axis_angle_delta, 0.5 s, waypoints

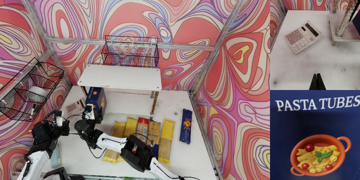R 370 192 203, 100 -1 -2, -1 -100 -3, 65. L 294 361 145, 85 0 -52, 0 -100 0, 0. Camera -61 -64 861, 68 2 -74, 5 -100 2

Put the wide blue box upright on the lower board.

right position: 8.9 -0.8 1.0; rotation: 0.55 -0.06 0.83 3.9; gripper: 2.4
left position: -0.1 0.1 0.0; rotation: -0.18 -0.79 -0.58 0.3
